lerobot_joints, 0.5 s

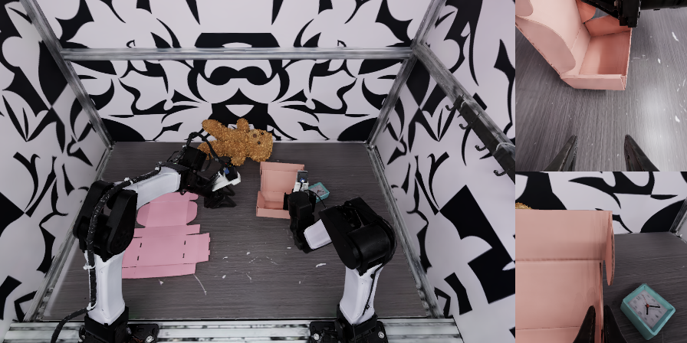R joints 22 109 35 55 29 8, 441 -213 96, 95 -14 -28, -13 -99 3, 10. L joints -23 119 85 -29 44 50, 394 19 97, 2 -76 -65, -99 -10 8, 45. Camera -120 -52 878, 63 -2 -78, -1 -100 1
{"right_j1.pos": 22.3, "right_j2.pos": 108.7, "right_j3.pos": 35.3, "right_j4.pos": 55.4, "right_j5.pos": 28.7, "right_j6.pos": 7.6, "right_grip.pos": 10, "left_j1.pos": -22.5, "left_j2.pos": 119.0, "left_j3.pos": 85.2, "left_j4.pos": -28.8, "left_j5.pos": 44.2, "left_j6.pos": 49.8, "left_grip.pos": 48}

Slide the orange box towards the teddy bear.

{"right_j1.pos": 21.7, "right_j2.pos": 108.7, "right_j3.pos": 33.9, "right_j4.pos": 59.8, "right_j5.pos": 26.9, "right_j6.pos": 6.0, "right_grip.pos": 32, "left_j1.pos": -22.9, "left_j2.pos": 117.8, "left_j3.pos": 87.1, "left_j4.pos": -31.4, "left_j5.pos": 48.1, "left_j6.pos": 55.2, "left_grip.pos": 47}
